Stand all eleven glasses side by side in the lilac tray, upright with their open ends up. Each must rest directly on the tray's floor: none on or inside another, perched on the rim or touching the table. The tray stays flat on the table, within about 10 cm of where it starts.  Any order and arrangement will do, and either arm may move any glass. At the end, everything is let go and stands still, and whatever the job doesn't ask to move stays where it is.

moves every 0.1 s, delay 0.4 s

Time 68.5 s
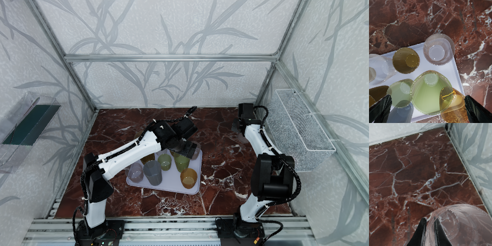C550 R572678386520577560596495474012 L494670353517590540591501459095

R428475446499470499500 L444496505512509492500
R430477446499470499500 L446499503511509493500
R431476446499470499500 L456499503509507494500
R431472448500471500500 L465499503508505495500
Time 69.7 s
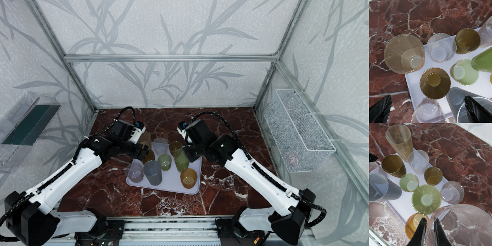C550 R497653340459577549573495568012 L447672354524582551590501456095

R467530490506490509500 L502496500503502497500
R476548497505494508500 L501498501502501498500
R485560499504497507500
R488555499505498509500
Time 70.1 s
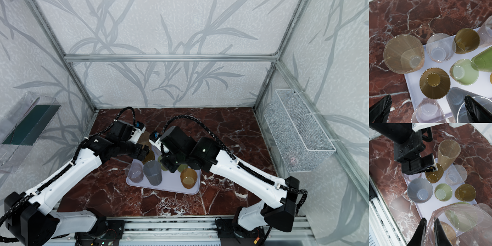C550 R478651329447576538554496584012 L448671354525582552590501456095

R490545499505498509500
R492539498504498507500
R492522498503498505500
R495514497502498503500
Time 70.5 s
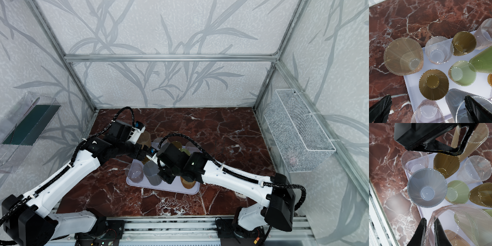C550 R475675326447578535550495586012 L448670354527580553589500455095

R495503497502498503500
R495498497502498503500
R495496497502498503500
R496497496502498502500
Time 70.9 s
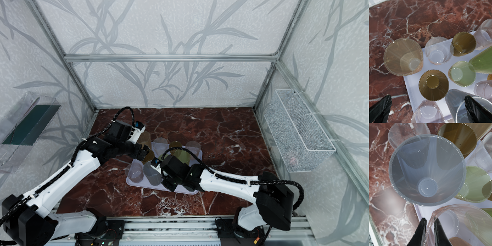C550 R477691325448578534550495587012 L448670354528580553589500455095

R496497496501498502500
R496497496501498502500
R498498497
R499498498
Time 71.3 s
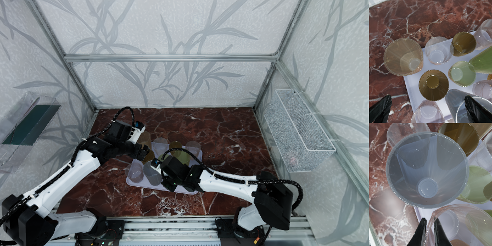C550 R476691326447577535550495587012 L448670354528580553589500455095

R500498499
R499496500
R499496500
R500496500
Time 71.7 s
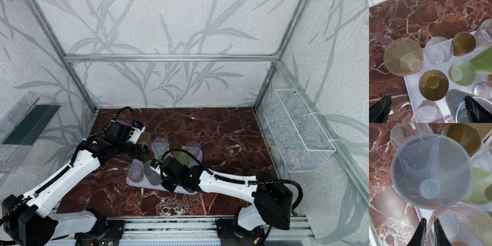C550 R475692325446577534549495587012 L448670354528580553589500455095

R500496500
R500497500
hold
hold
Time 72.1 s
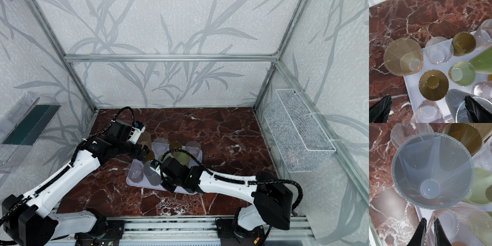C550 R475692325446577534549495587012 L448670354527580553589500455095

hold
R498507501501500502500
R495513503502500503500
R497520502
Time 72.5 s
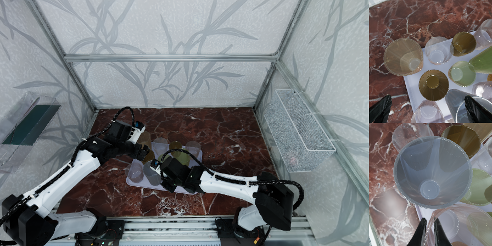C550 R475691325445576535549495587012 L448670354527580553589500455095

R498523502501500501500
R499522501500500499500
R500521500
R500515500499500498500
R500512500
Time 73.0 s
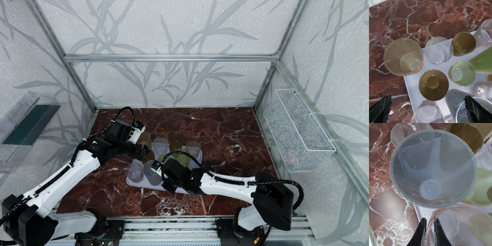C550 R475694325444574536549495587012 L448670354527580553589500455095

R500509500
R500509500
R500509500
R500509500
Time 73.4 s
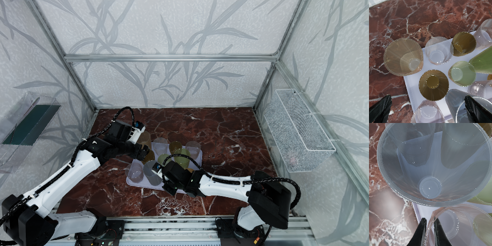C550 R476698325444575535549495587012 L448670354527580553589500455095

R501508500499500498519
R501505500499500499519
R501503500499500499512
R502503499
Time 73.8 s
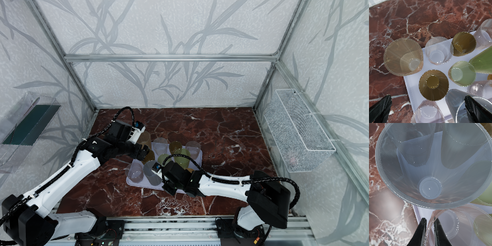C550 R475699325444575535549495587012 L448670354527580553589500455095

R502504499
R502503500
R506503497498500496500
R510502495497500494500
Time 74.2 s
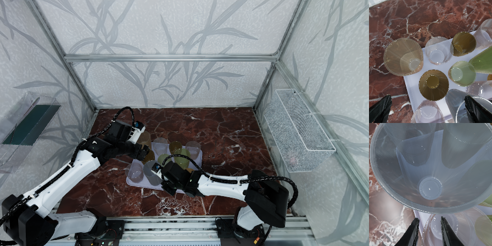C550 R475699325444575535549495587030 L448671354527580553589500455095

R513486493496499493500
R513467493496499493500
R515443496498497497500
R519430497499495500500
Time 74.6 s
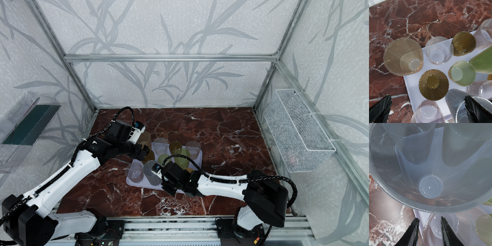C550 R476701324446576534548495587030 L448671354527580553589500455095

R540439499499492501500
R559453501498491501500
R577470504498492500500
R582479502498491501500
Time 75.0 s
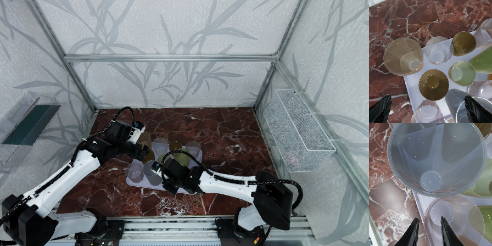C550 R478691323449580532546495588030 L448671354527580553589500455095

R576488503498493500500
R567493503498495500500
R542496501499497501500
R525495500500500501500
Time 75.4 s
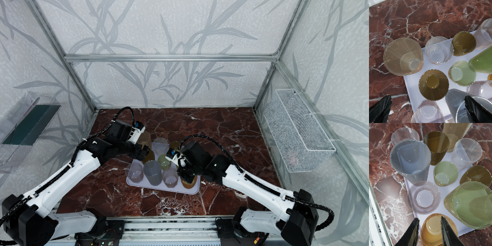C550 R496674329444576533546495589030 L448671354527580553589500455095

R507493495
R502494495
R501494495
R501494496
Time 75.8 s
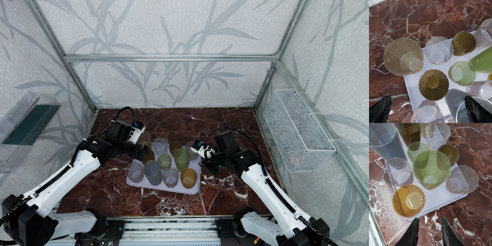C550 R519672335447577535550495586030 L448671354527580553589500455095

R500494496
R500494496
R500494497
R500495498
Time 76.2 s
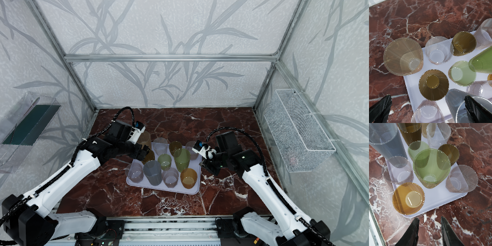C550 R519672335446577535549494587030 L448671354527580553589500455095

R500496499
R500497500
R500497501
R500498501
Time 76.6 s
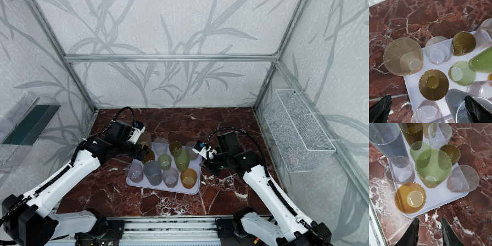C550 R519671334445576534549495587030 L448671354527580553589500455095

hold
hold
hold
hold
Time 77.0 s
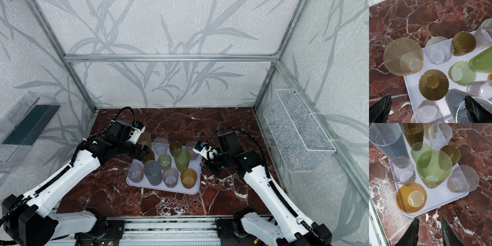C550 R519670334445576534548496587030 L448671354527580553589500455095

hold
hold
hold
hold
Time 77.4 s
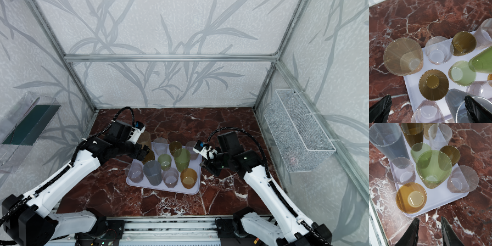C550 R519670334445576534548496587030 L448671354527580553589500455095

hold
hold
hold
hold
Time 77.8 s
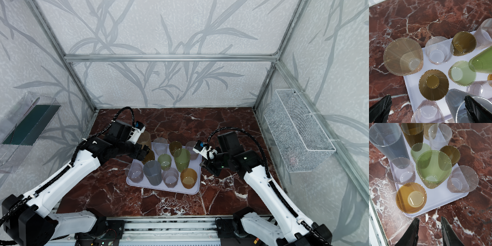C550 R519670334445576534548496587030 L448671354527580553589500455095

hold
hold
hold
hold
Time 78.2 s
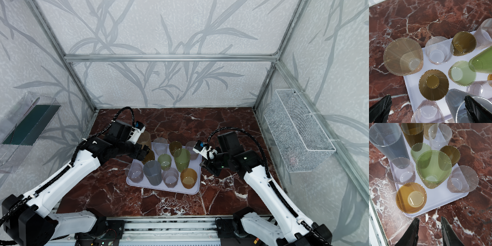C550 R519670334445576534548495587030 L448671354527580553589500455095

done
